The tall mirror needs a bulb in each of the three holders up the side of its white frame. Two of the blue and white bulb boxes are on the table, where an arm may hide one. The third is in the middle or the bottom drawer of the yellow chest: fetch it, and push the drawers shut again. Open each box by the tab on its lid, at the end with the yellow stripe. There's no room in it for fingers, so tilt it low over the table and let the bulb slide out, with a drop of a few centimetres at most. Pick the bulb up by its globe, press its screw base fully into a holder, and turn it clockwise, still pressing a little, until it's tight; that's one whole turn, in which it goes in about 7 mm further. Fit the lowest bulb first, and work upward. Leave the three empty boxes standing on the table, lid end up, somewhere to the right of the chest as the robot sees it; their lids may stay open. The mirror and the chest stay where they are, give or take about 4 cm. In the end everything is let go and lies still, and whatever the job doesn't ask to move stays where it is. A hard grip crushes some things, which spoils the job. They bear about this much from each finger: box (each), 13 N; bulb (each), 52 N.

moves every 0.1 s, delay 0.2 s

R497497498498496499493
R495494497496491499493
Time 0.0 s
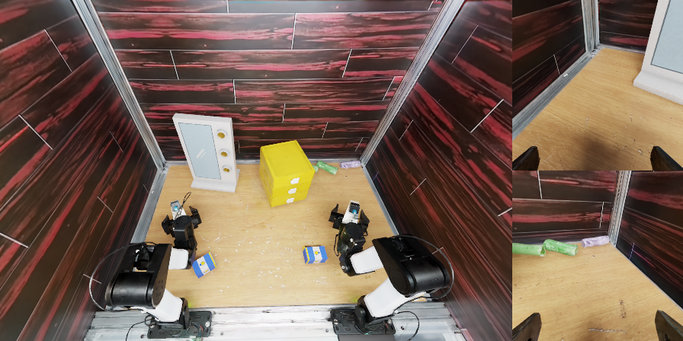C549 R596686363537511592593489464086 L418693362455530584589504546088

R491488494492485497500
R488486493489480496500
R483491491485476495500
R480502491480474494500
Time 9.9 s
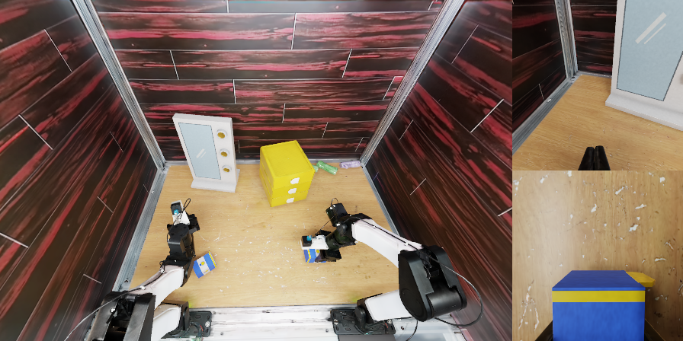C549 R556705322455589491496508600049 L431673354474514596597501526000

R484466495492503516500 L529477487504516505500
R481459493490504519500 L536474484504519506500
R476448492488506523500 L543464479508523506500
R473443491487508525500 L546460477509525506500
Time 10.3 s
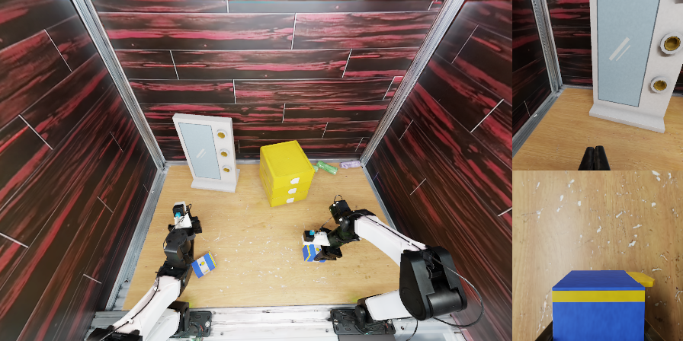C549 R553699321447584487497514599049 L437665351486506599599502514000

R470440488485509525500 L545463478509525507500
R469438487484509525500 L545464478509526508500
R469436487484509526500 L545461478511526508500
R468435486484508526500 L545458476513526507500
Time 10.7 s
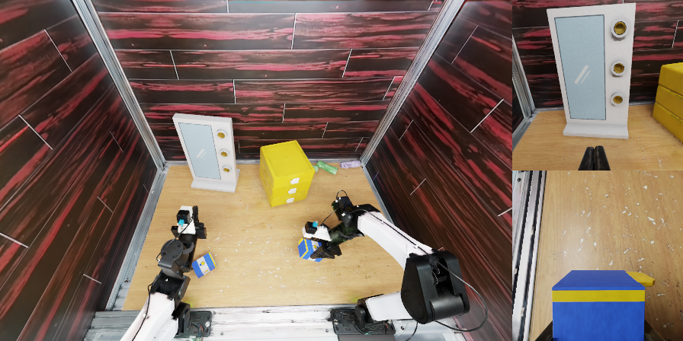C549 R547686319431570483502525597049 L450653343509495599599506491000

R467434486483508526500 L544459474514527506500
R467433487483508527500 L543459472515527506500
R469434489484508526500 L541463472515526506500
R471435491485508526500 L540463470515526506500
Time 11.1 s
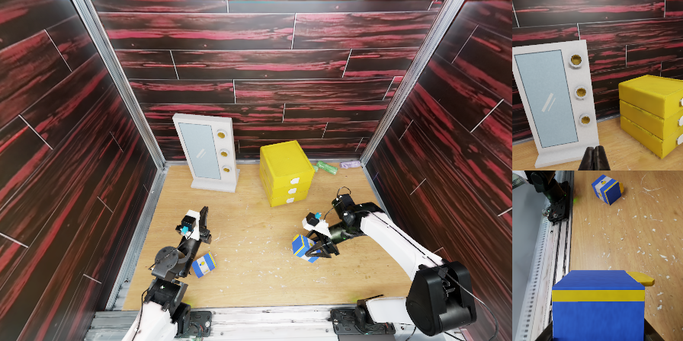C549 R537670314416550480503541591049 L463642335536482591593514466000

R478448495489506521500 L530468475513520504500
R479451495488505521500 L528466474515519503500
R478452495487505521500 L529465471517520502500
R482458496490504519500 L524467475516517502500
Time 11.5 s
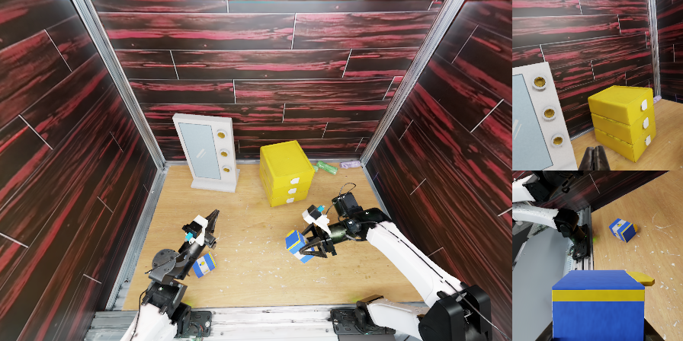C549 R531659312408535483503550586049 L471638330553479582585520451000

R481450497491504520500 L525467473517518502500
R480444499491504522500 L527466472517520502500
R483452499493502518500 L523470475515517501500
R483445498494503520500 L523469474517518501500
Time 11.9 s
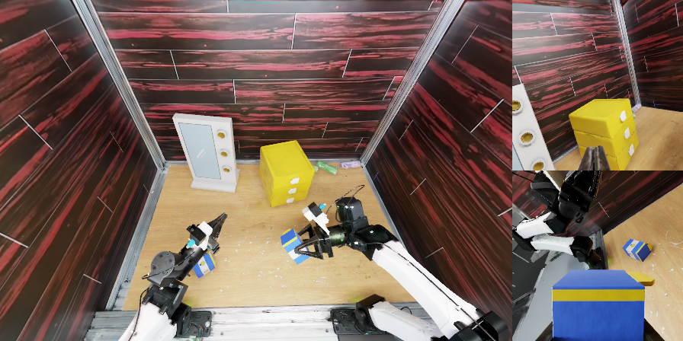C549 R525651309403517486500564577049 L480634324568472567573529438000

R482438498495505521500 L524469472518520501500
R487448498498505518500 L520472476516517501500
R487443499498507520500 L521471474517518500500
R487441500497509521500 L522470472519520500500
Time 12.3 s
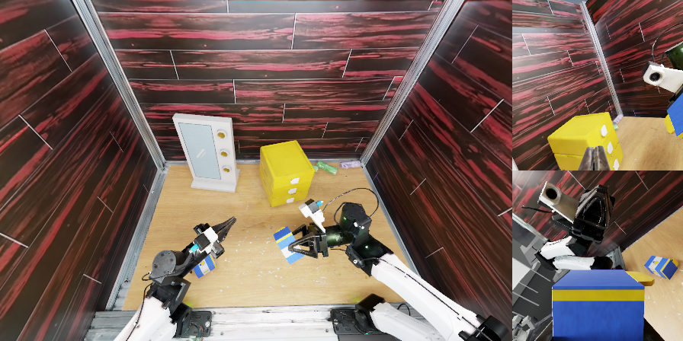C549 R519641307401502486492572569049 L486630319579468553561536430000

R490451499498508518500 L518473476517517500500
R491451501497509518500 L517473479517516500500
R493454503497511518500 L515474480517516499500
R492454501497510518500 L515474481517516499500
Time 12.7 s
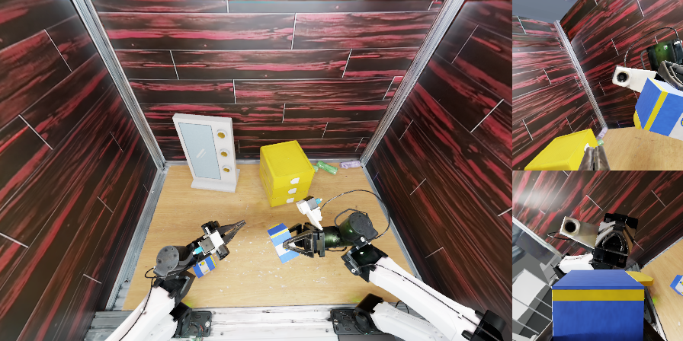C549 R514631305401490490486576564049 L492628316587466536548544424000

R496462503499509515500 L510477484514512499500
R499463505500509514500 L509479485511510499500
R500464505501509513500 L508480487509508498500
R499464503501508513500 L508480490508506498500
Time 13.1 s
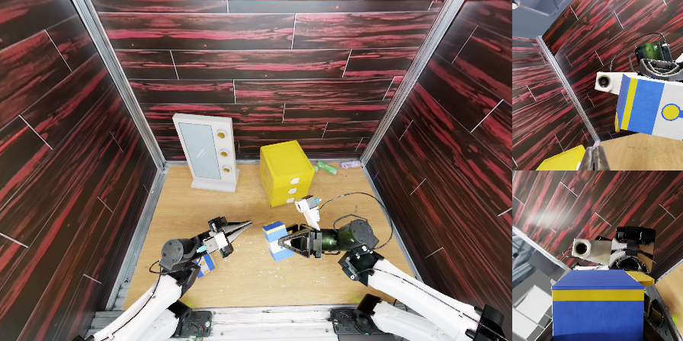C549 R511626304402482496483578560049 L496626314590465525540550423000

R500464503502507513500 L507485494506505499500
R501464503503507513500 L506486494505504499500
R502463503504506513500 L506486495505504499500
R501463502504506512500 L506487495505503499500
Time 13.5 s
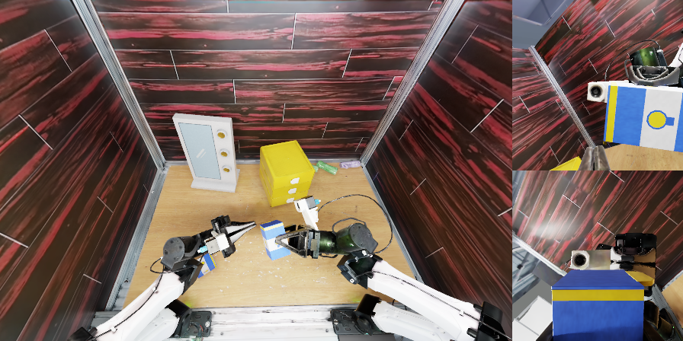C549 R509624304403477501482581556049 L499624313591464518536553423000

R502462502504506512500 L506487496505503499500
R503463502505505512500 L505488496505502499500
R504467503505505511500 L503489496504502499500
R505470502506504509500 L502491496504502499500
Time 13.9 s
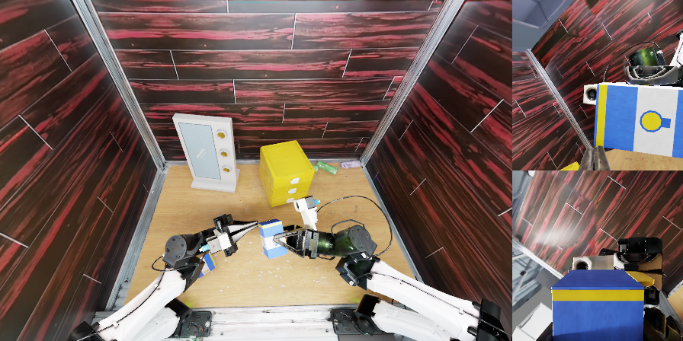C549 R508621304403474503480581555049 L500623313592463516535554424000

R505472502506503509500 L501490496504501499500
R505472501506503508500 L501491496504501499500
R505472501506503508500 L501490496503501499500
R506475500506503508500 L501491497503501499500
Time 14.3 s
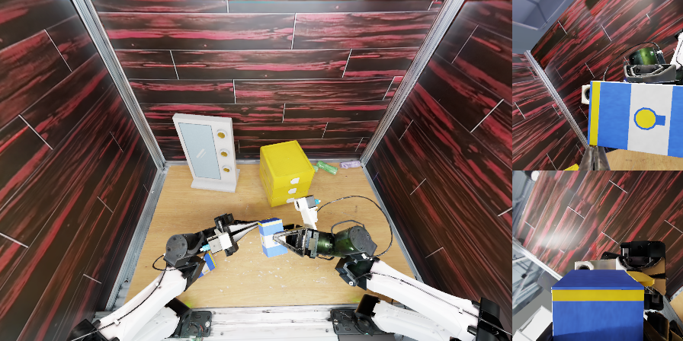C549 R508620304404473504480581556049 L500622313592463515535555424000

R505483500504502506500 L500495498
R503492500502501503500
R501497500
hold
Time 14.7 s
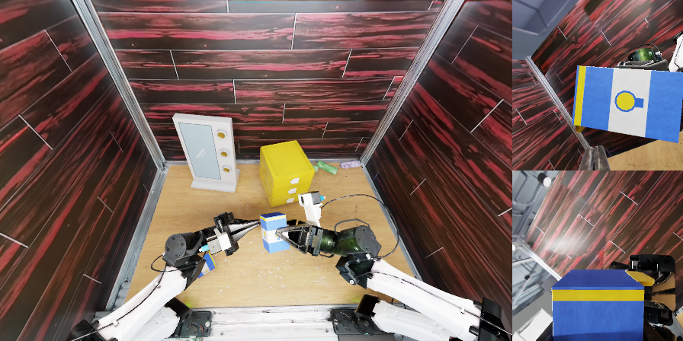C549 R509614304406466505476576560049 L500620312592462514534556425000

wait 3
L503498502
L507496503499501500500
L512493505
L516491506499501500500
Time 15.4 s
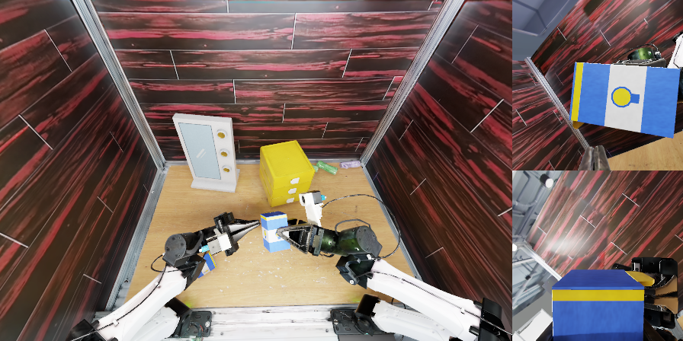C549 R509614304406466505475576560049 L502619311592462512533557425000

L516491508
L515492510497498500500
L509494513497497500500
R499503500 L504493515497497500500
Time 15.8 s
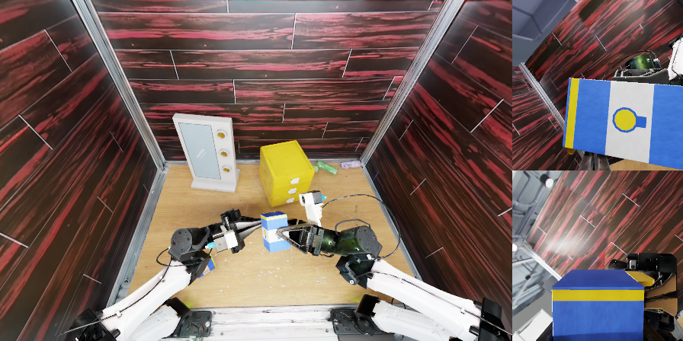C549 R509613304406465505475576560049 L506617312592462509531558424000

R499504500 L501492515497497500500
R499503501 L499491515497498500500
R499504501 L499489514498498500500
R499504500 L498488514
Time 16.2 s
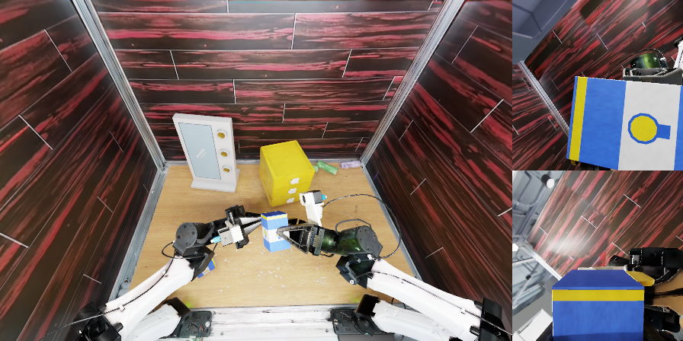C549 R509613304406465505475576560049 L508615314592462510531557424000

R499504500 L499486513497499500500
R499504499 L498484513497499500500
R499505499 L498482511497499500500
R498505499 L498481510497499499500
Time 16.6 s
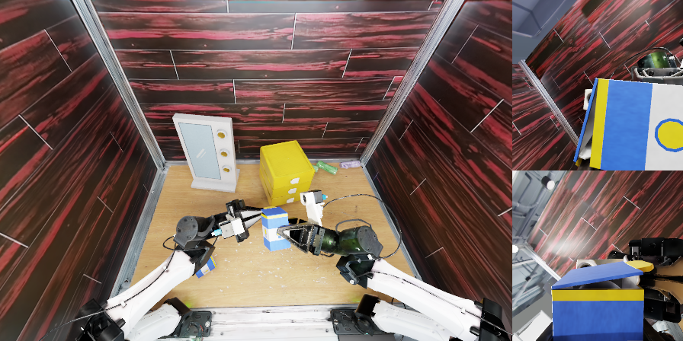C549 R509613305407465505475575561049 L508612317593464510531557424000

R498505500 L499480508497499499500
R498506501 L500479508497499499500
R498505501 L500478506497499500500
R498505502 L500477505
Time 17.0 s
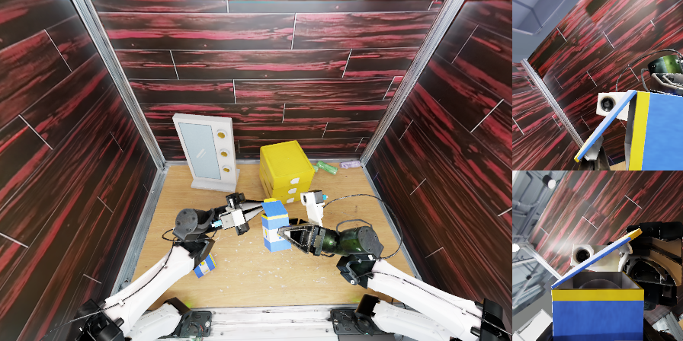C549 R509612304407465504474575561049 L508607320593464511531556424000

R498505503 L501478503
R499504503 L501478501
R499503503 L502479499
R500502502 L503480497
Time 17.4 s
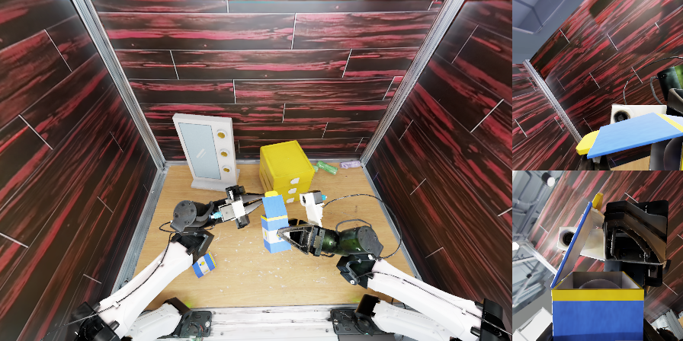C549 R509613304406466504475576560049 L509600321593465512531556423000

L504480495
L504480493
L503480491
L502480489
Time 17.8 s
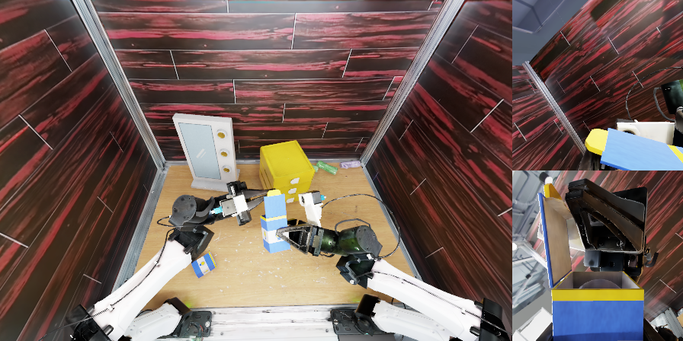C549 R509614304406467504475576560049 L511595319593465511530555422000

L501481484
L501482481499498499500
L499483478501497499500
L498485479502497498500
